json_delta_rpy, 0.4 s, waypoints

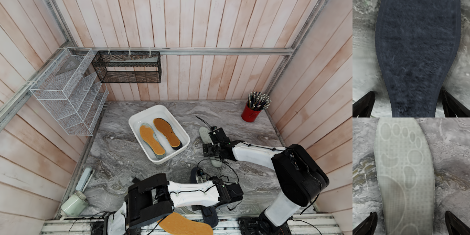R 360 -151 22, 50 5 -86, 11 -99 1, 94. L 113 -65 15, 20 7 -98, 22 -98 -2, 92. Camera -51 61 801, 63 -1 -77, -2 -100 0

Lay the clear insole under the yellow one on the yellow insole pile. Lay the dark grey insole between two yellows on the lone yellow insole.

{"right": {"position": {"x": -2.3, "y": 2.1, "z": -11.1}, "rotation": {"roll": -0.2, "pitch": 1.6, "yaw": 0.7}, "grip": 0.99}, "left": {"position": {"x": 1.4, "y": -5.2, "z": -1.9}, "rotation": {"roll": -1.0, "pitch": 0.3, "yaw": 0.1}, "grip": 0.97}}
